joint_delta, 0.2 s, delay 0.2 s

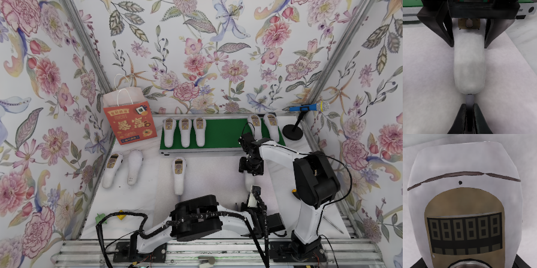R joints 24 109 73 -49 4 34, 335 -165 26, 10 -3 -99, -18 -98 1, 63. L joints -82 133 86 -15 -59 -60, 209 -154 22, 88 -11 -46, -12 -99 1, 9. Camera -136 62 875, 64 1 -76, 0 -100 -1

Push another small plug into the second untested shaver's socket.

R500490515524493500471 L501512503490529497521
